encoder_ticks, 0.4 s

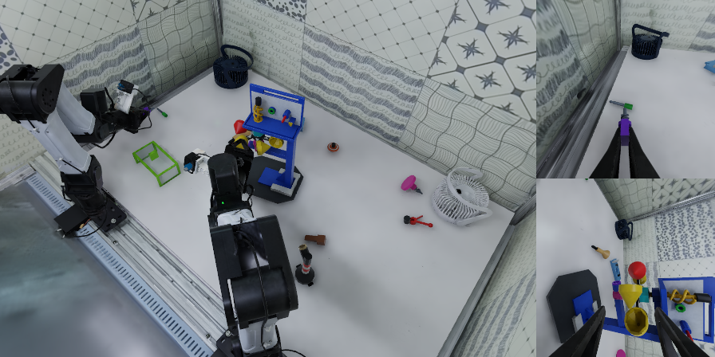R joints 55 87 37 36 19 -73, 294 26 186, 78 58 -23, 32 -5 95, 59. L joints 40 84 11 45 26 12, 292 455 66, 88 18 -43, 21 -98 2, 8. Camera -112 -423 856, 46 40 -79, 66 -75 0
2674,3040,2468,2463,2264,1214,59,2497,3002,2169,2561,2346,2189,8

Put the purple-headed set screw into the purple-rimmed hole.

2674,3040,2468,2463,2264,1214,60,2389,3021,2344,2384,2335,2079,0
